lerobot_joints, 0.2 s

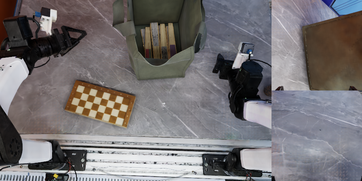R joints 1 89 22 41 7 2, 380 -322 67, 89 -12 -43, -12 -99 2, 94. L joints 10 89 56 -13 56 -27, 389 230 173, 54 -74 -40, -12 -53 84, 74. Camera -2 22 817, 31 2 -95, 3 -100 -1
{"right_j1.pos": 0.9, "right_j2.pos": 89.1, "right_j3.pos": 22.0, "right_j4.pos": 40.5, "right_j5.pos": 6.9, "right_j6.pos": 2.0, "right_grip.pos": 100, "left_j1.pos": 9.9, "left_j2.pos": 89.0, "left_j3.pos": 56.3, "left_j4.pos": -12.5, "left_j5.pos": 55.5, "left_j6.pos": -26.9, "left_grip.pos": 79}

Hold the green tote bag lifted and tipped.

{"right_j1.pos": 0.9, "right_j2.pos": 89.1, "right_j3.pos": 22.0, "right_j4.pos": 40.5, "right_j5.pos": 6.9, "right_j6.pos": 2.0, "right_grip.pos": 100, "left_j1.pos": 10.4, "left_j2.pos": 92.3, "left_j3.pos": 60.1, "left_j4.pos": -11.8, "left_j5.pos": 69.0, "left_j6.pos": -36.9, "left_grip.pos": 73}
